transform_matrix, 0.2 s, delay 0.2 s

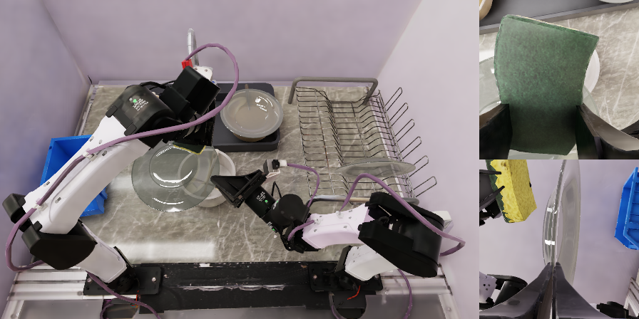R 198 40 244, 68 70 20, 14 15 -98, 4. L 279 97 324, 68 -6 -73, -15 -99 -6, 53. Camera -121 9 860, 51 -3 -86, -2 -100 2
right matrix: 0.716 0.139 0.684 0.198 -0.698 0.148 0.701 0.040 -0.004 -0.979 0.203 0.244; gripper: 0.004
left matrix: 0.714 -0.149 0.684 0.279 -0.151 -0.987 -0.057 0.097 0.683 -0.063 -0.727 0.324; gripper: 0.053

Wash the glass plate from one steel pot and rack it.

right matrix: 0.710 0.140 0.691 0.199 -0.705 0.137 0.696 0.041 0.003 -0.981 0.195 0.243; gripper: 0.000
left gripper: 0.030
